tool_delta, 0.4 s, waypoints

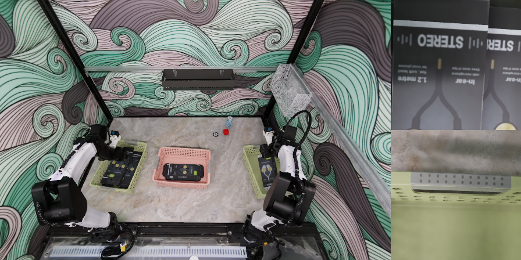R 372 737 492, 2 84 55, 98 -11 14, 58. L -405 746 455, 7 95 32, 100 -5 -5, 81. Camera 883, 0 76 65, 100 1 0

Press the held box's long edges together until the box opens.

R553502360502535516494 L500541464477536478499
